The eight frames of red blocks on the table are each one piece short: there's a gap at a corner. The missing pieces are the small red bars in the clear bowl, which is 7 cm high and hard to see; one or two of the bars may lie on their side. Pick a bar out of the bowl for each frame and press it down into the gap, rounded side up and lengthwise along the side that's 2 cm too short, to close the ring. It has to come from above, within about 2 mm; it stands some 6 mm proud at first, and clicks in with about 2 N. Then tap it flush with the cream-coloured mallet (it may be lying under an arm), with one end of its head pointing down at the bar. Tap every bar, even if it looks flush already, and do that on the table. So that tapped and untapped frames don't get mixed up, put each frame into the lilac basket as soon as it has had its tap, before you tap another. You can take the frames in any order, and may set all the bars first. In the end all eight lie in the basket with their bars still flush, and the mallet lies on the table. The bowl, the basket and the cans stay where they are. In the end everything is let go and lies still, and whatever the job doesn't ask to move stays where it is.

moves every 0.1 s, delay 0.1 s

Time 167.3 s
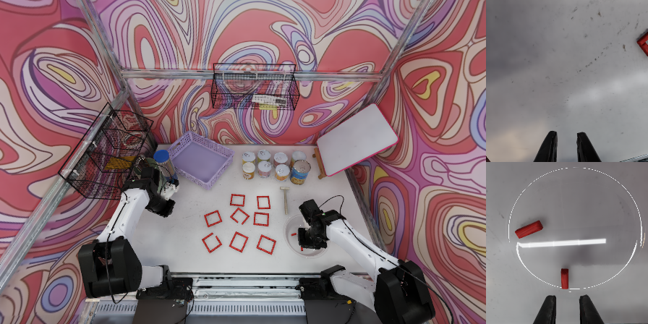C551 R568714314495600500600505491018 L426697340506599515594499465019

R495501499498499502500
R495501500
R496500500
R497499501
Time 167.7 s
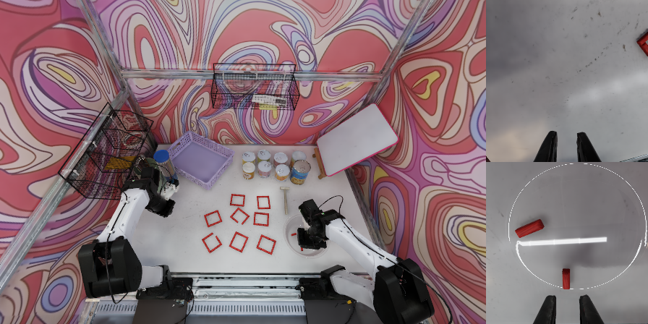C551 R568715313494600498599505491018 L426697340506599515594499465019

R498499501
R499499501
hold
hold
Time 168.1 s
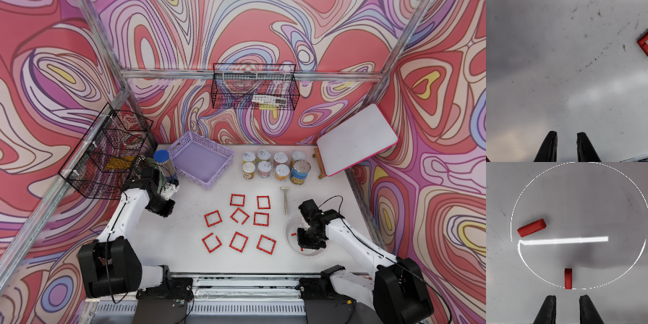C551 R567715313494600498599506491018 L426697340506599515594499465019

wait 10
R499504503
R498509505502499501500
R498509505
R499512501
R501515496
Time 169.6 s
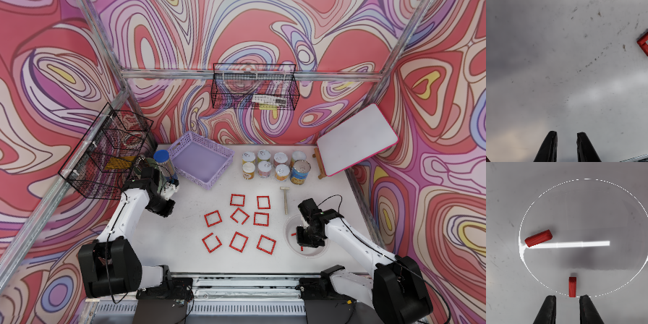C551 R566716316492600501599508492018 L426697340506599515594499465019

R502517493497499499500
R502514493497499499500
R502512494
R502512493
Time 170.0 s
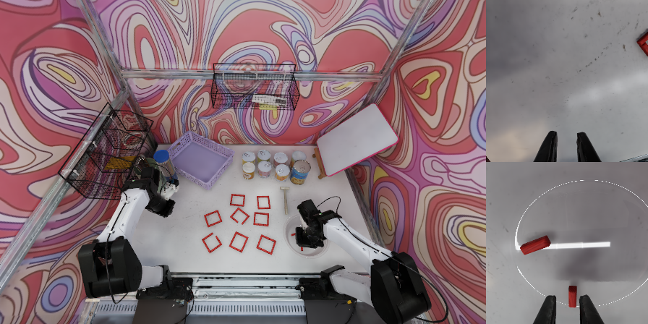C551 R566718316493600501599508492018 L426697340506599515594499465019

R502514491497499499500
R503514490496499499500
R503512491496499499500
R503509492497499499500
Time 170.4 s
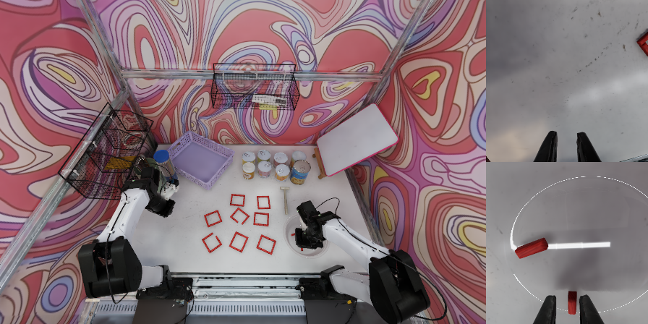C551 R566720316493600501599507492018 L426697340506599515594499465019

R502507492
R503507492
R503507492497500499500
R503507492497500499500
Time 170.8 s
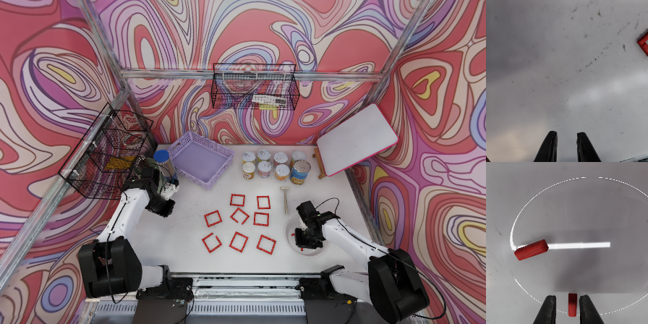C551 R566721316493600501599507492018 L426697340506599515594499465019

R502506493
R501503496
R501501498
hold
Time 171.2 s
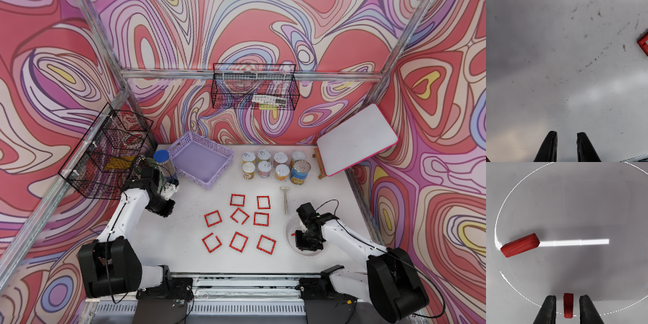C551 R567722314494600498600506492018 L426697340506599515594499465019

hold
R500500499500500500482
R500500500500500500482
R500500500500500500495
